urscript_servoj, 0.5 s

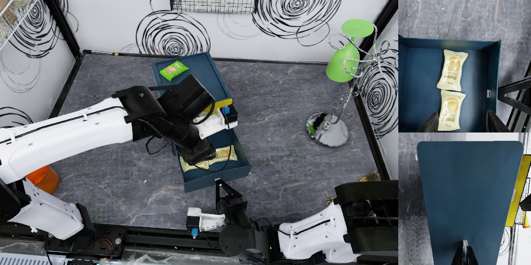R joints 93 87 12 48 69 -66, 142 -45 118, 91 38 -16, 14 8 99, 4. L joints -55 85 74 -50 6 10, 202 -4 205, 20 -46 -86, -91 -41 1, 53. Camera -117 -7 763, 54 4 -84, 7 -100 0
servoj([1.6195, 1.5259, 0.2155, 0.8425, 1.1967, -1.1442]) # right
rq_move(243) # right
servoj([-0.9585, 1.4834, 1.2993, -0.8743, 0.1020, 0.1667]) # left
rq_move(110) # left

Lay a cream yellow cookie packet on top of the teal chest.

rq_move(255) # right
servoj([-0.9138, 1.5358, 1.2797, -0.8156, 0.1383, 0.2523]) # left
rq_move(107) # left
